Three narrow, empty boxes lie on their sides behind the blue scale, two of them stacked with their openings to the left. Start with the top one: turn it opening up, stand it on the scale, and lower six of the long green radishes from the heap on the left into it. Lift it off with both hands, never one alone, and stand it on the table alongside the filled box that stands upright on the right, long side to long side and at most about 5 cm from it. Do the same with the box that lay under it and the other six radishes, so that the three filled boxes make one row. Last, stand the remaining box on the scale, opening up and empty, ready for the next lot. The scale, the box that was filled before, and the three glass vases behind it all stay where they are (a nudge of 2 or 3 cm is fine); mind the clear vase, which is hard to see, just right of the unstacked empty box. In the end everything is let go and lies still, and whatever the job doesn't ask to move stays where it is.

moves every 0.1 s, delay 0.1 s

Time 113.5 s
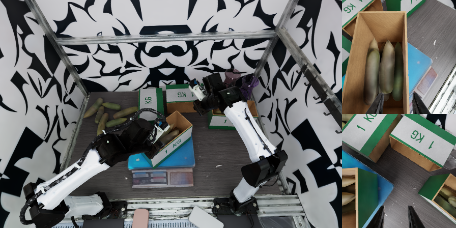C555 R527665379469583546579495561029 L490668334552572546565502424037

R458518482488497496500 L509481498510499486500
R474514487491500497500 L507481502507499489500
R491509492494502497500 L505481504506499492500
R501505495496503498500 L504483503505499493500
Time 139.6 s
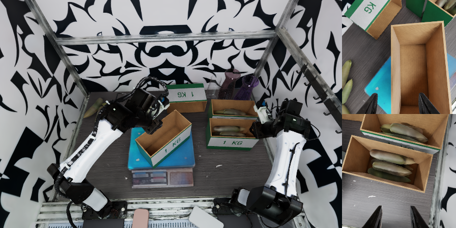C555 R593673351490587548598500520036 L483661359533583545564515425054

L442525557499508517509
L444529558499509516505
L446537557498510514506
L447542557498510513500
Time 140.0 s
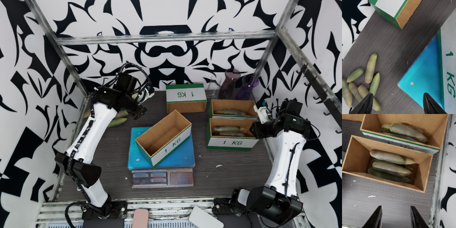C555 R593673351490587548598500520036 L462667380520587546560526425065

L449548554497511512500
L451551554497511511500
L453554552496511510500
L453557550495510508500
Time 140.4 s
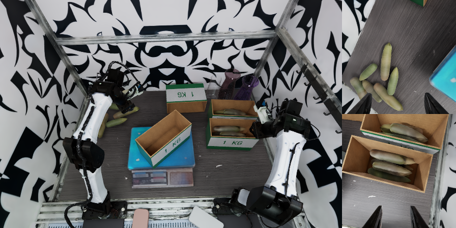C555 R593673351490587548598500520036 L444681397511590541552530420068

L458553545495508507500
L462548540496506505500
L474535529497505503500
L482525520498504501500
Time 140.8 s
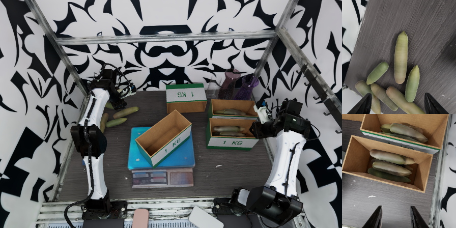C555 R593673351490587548598500520036 L430696411506592538546531417068

L491516509498503500500
L497511502497502499500
L499510499497501499500
L499511498496500498500
